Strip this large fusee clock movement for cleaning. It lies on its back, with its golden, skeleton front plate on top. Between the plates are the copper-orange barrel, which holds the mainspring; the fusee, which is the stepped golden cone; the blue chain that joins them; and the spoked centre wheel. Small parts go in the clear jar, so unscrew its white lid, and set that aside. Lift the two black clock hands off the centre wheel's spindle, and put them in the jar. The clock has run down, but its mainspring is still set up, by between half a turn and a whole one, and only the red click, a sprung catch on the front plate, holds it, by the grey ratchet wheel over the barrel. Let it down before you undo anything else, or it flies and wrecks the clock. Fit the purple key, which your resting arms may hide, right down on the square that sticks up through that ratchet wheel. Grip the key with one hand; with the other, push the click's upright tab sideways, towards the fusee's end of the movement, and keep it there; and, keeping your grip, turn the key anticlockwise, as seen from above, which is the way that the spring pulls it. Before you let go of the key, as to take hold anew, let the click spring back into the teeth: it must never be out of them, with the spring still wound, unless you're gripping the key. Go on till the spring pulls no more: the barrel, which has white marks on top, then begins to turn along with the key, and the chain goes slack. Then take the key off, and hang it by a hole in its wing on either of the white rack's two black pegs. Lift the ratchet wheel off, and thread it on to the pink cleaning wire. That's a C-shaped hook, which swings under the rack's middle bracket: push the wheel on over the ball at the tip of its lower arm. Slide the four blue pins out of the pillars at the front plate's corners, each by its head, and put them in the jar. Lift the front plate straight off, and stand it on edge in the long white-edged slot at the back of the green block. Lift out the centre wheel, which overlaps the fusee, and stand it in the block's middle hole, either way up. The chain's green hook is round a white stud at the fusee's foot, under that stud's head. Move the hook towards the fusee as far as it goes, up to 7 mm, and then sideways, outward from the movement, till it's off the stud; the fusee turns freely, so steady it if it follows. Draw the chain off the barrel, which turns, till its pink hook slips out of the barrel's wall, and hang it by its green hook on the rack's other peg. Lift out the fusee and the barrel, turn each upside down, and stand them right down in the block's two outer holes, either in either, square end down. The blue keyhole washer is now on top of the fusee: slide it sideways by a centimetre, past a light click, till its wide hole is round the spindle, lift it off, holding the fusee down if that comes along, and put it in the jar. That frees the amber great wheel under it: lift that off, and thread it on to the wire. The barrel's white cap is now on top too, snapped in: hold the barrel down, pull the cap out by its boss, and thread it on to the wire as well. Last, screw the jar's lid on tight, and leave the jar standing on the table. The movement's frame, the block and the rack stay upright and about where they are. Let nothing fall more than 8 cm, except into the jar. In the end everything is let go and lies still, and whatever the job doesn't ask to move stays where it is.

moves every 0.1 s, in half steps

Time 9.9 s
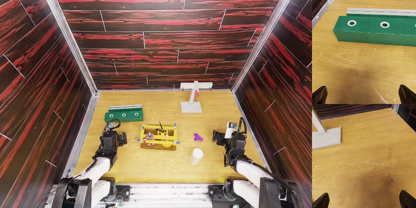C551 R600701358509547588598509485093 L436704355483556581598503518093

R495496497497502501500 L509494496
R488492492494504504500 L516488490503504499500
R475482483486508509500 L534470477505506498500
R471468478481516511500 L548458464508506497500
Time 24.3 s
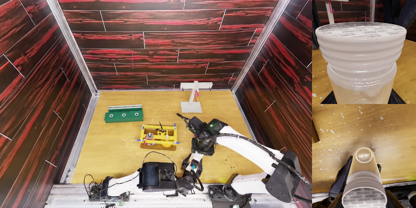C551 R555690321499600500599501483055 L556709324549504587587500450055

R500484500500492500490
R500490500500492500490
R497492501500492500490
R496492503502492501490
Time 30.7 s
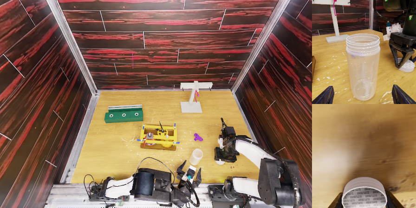C551 R593720322500600501599500487055 L549705312550504587587501450074

R499502497
R500502496
R500502496
R500502496498500499514 L495498497497500501500
R499502497498500499514 L487494495493498501500
R499496497498500499513 L468482493482494504500
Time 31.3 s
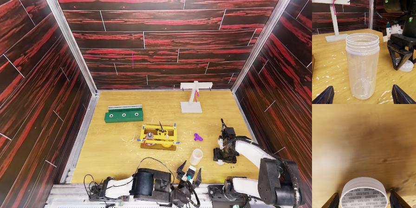C551 R593721321500600500599500487067 L549705311550506586586499450074

R500484504 L449470494472488506500
R499466506 L432462501464482509500
R499448506 L419472508457478514500
R499432511 L407494520454476524495
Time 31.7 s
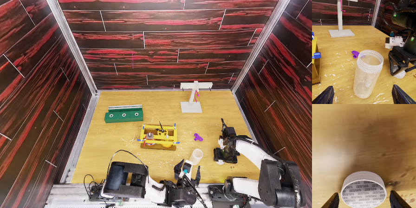C551 R593718320500600499599500487068 L543693309547519586588484456073

R501426512 L406502526451476529495
R500440504 L407498538448476532489
R500454500 L407488547445476528491
R499468497 L409488559445476528487
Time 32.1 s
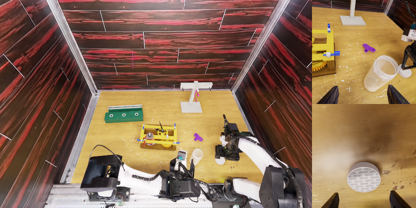C551 R593711321500600500599500487068 L535686314538542583592478469060

R499476502 L414496555444478530491
R499478506 L422504556444482530488
R499478511 L429500556443484527492
R501478512507500499500 L432498557443484524487
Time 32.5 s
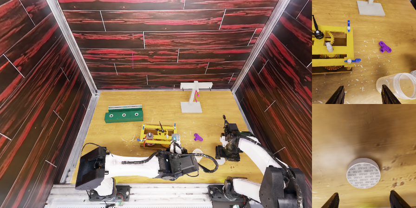C551 R593711320500600498599500487068 L528682325526564572596478486044

R500478513507500499500 L440496557443486523491
R501482512 L442504556443486520489
R499490506 L445518555441488524493
L446536553440490525500
